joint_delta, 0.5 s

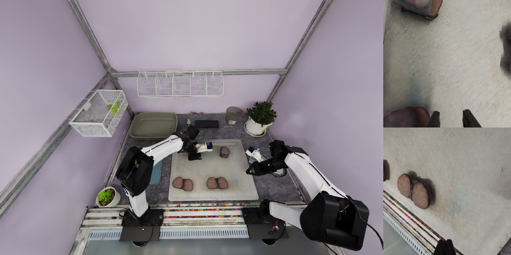R joints -13 73 49 -73 -33 -29, 186 -251 118, 4 55 -84, 25 -81 -52, 0. L joints -36 107 77 -42 22 46, 296 7 90, 0 -49 -87, -100 -7 3, 23. Camera -52 57 795, 63 0 -77, -1 -100 -1

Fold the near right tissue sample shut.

R584468458564495599500 L447353292662512401499
